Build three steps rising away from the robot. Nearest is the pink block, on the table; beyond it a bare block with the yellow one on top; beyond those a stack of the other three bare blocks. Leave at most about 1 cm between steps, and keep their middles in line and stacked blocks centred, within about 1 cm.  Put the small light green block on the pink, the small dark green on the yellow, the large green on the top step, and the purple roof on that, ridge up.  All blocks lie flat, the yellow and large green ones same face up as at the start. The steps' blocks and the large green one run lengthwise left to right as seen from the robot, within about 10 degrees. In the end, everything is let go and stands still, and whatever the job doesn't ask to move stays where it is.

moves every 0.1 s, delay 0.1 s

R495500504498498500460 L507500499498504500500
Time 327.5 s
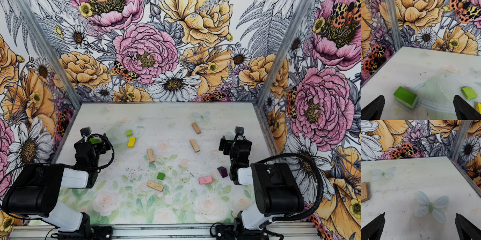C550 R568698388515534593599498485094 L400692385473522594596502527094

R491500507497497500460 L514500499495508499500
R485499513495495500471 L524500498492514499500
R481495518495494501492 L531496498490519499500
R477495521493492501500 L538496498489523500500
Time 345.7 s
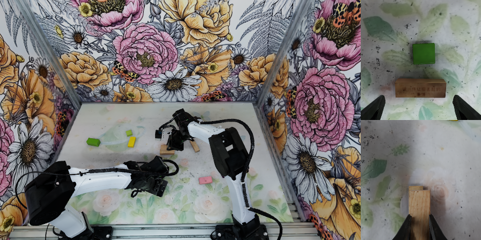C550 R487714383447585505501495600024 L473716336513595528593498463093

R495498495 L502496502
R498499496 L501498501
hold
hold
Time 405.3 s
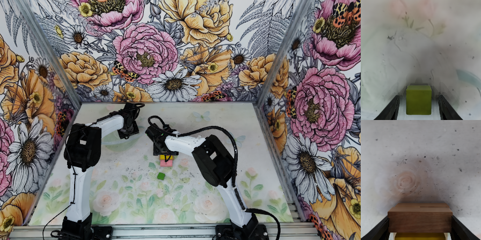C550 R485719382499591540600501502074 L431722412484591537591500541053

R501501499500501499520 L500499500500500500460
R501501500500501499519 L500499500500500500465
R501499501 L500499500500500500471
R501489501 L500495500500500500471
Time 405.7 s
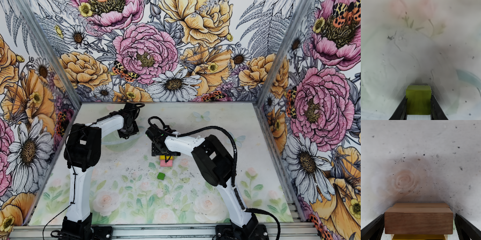C550 R486720382500592540600500502093 L431722412484591537591500541030

R500481502502501501500 L500492500501500500471
R500464502505501504500 L500479500503500500490
R498445504508501506500 L500465500505500499490
R501444506509500507500 L506461495505500499490
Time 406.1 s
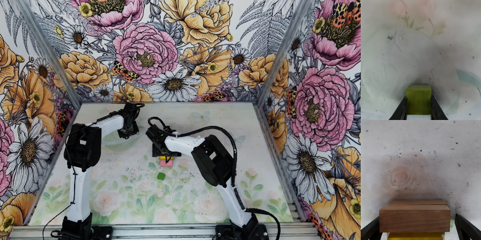C550 R487720381501592538600498502093 L431722412484592537591500541030

R505449508508500506500 L513458490505501499490
R510463508506499504500 L522462483504504499490
R515477507504497502500 L528470475502505500490
R520483507503495500500 L533479467500507501490
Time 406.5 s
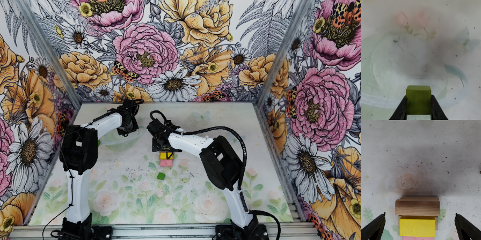C550 R488710382497590543600502502093 L433713410486590541592497540030

R520480508503492502500 L534483465500507501490
R517475512505491504500 L532484465501506501490
R515474513505490505500 L530484467502506500490
R514475513506489505500 L529484468502505500490
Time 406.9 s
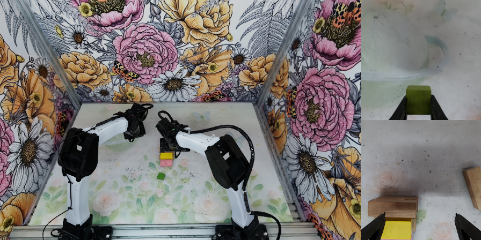C550 R497711383499592540600499505093 L445711401489591540595498531030

R513478512506489504500 L529485469503505500490
R514480512506489504500 L530486470503505500490
R513480513506489504500 L530488469503506501490
R513481514506489504500 L530488470503505500490
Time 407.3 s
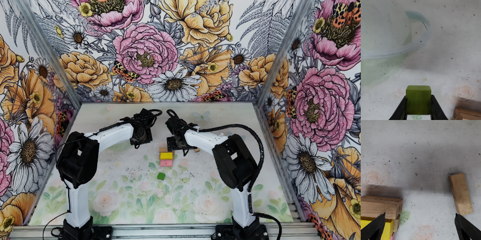C550 R505712385496592539599499513093 L456710391493591540597497523030

R513481514506488504500 L529489469503505500490
R513483513506488504500 L529490469503505500490
R513484513507488504500 L529491469503505500490
R513485513507488504500 L529493470503505500490
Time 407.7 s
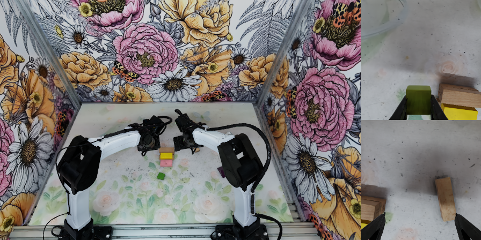C550 R512713387494593537598498520093 L467709382497591541599497515030

R512486514507488504500 L528494470503505500490
R504483513507491504500 L517493479503502500490
R502483513508491504500 L514493482504502500490
R501484512508491504500 L513493483504502500490
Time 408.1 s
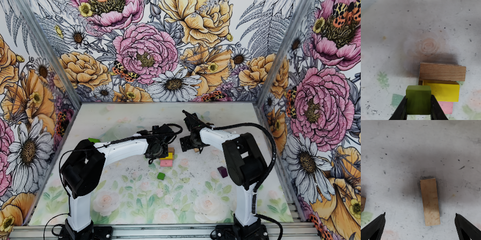C550 R519715388492593536596498526093 L477710373500592540600497507030

R502487511507492504500 L513495483504502500490
R501484511507494504500 L510493487503501500490
R499484512507495504500 L509494488503501499490
R497485510507494504500 L506496490503501500490
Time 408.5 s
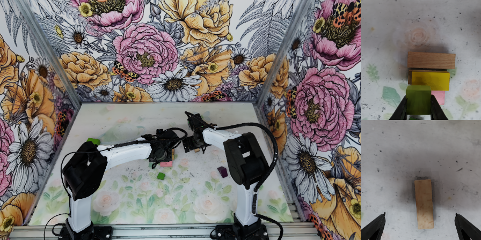C550 R521717389490593536595498531093 L481711369501591541600497504030

R497487509507495504500 L506497491503501500490
R498488509506495504500 L506498490503501500490
R497487510506496504500 L505498491
R496486510506496504500 L503500491502501501490
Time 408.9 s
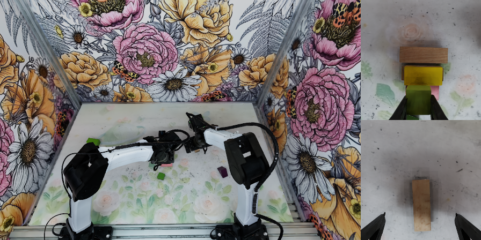C550 R523718389489592536594498534093 L484711367503591541600496502030

R497488509506496504500 L503500491
R497489508506496504500 L503501491
R497488508505497503500 L501501493
R495486509506497504500 L499501495
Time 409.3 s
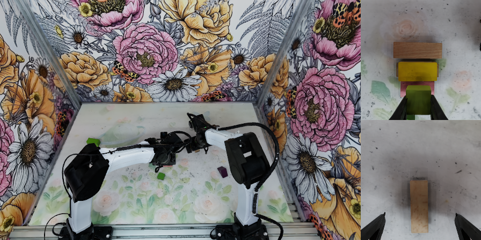C550 R523719389488592537593498536093 L486711366504591542600495501030

R494485509506497504500 L497501497
R494485509506498504500 L496501497
R494486508505498503500 L496501497
R495487507505499503500 L496501497
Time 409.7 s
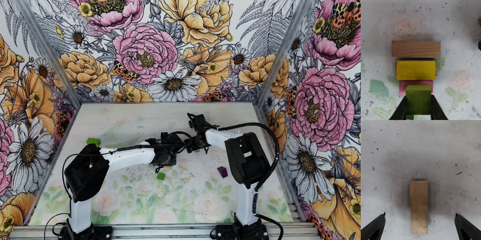C550 R523718390487592537593498537093 L486712365504591542600495501030

R496487506504499502500 L497501497
R497489505503499502500 L499499497
R499492503 L499498499
R499497502 L499497500
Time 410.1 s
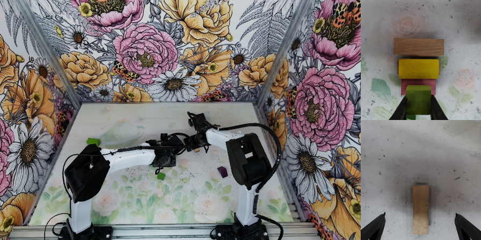C550 R522716391484590540592499538093 L485712364502590543600497502030

R500499502 L499497500
R500499502 L500497501
R500499502 L500497501
R499499502 L501496501
R499499502 L501497501
L500497501
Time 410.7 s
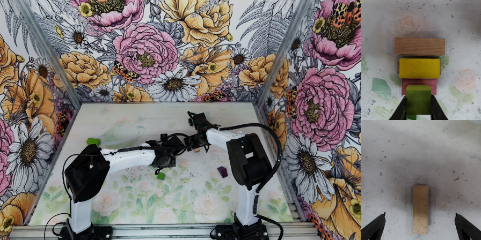C550 R522715392484590540592499538093 L485713364501590543600498502030

L500497501
L501498500
R501502498
R501502499
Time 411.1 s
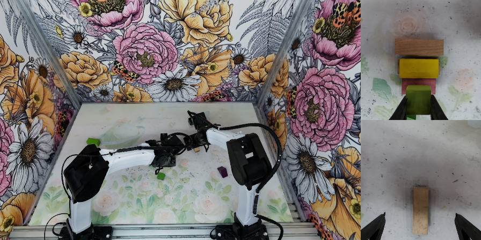C550 R522715392484590541592499538093 L485712364502590543600497502030

R500502499
R501508498499501499460 L500506500
R501512498498501499460 L501510500499501501490
R501515498497501499471 L501512499
R501518498497501499493 L500515499498501502490
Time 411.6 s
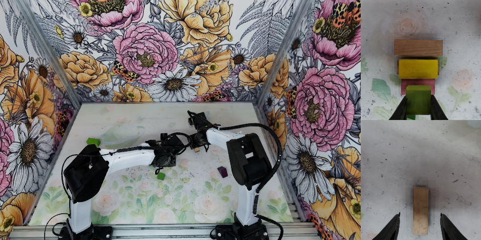C550 R522715392484590541592499538053 L485712365502590544600497502030

R501520498497501499500 L499518498497501503490
R501521499497501499500 L499520498497500503490
R501519499497501499500 L499521497496500503490
R501519498497501499500 L499524498496501504490
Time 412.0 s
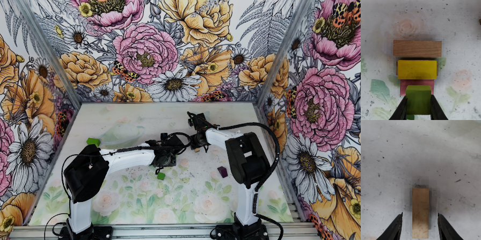C550 R522717392484590540592499538048 L486712365503590544600496502030

R501519498497501499500 L498525498496501504490
R501516499 L499522497496501503490
R501515498 L499519497497501503490
R501513498 L499518497497501503490
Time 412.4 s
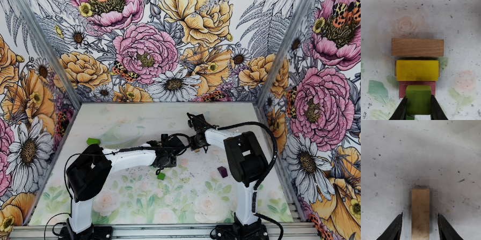C550 R522720392485591539592499538048 L486714365502590543600497502030

R501512498 L499518497497501503490
R501512498 L498518497497500503490
R501512498 L498518497496501503490
R501511497 L498516497497501503490
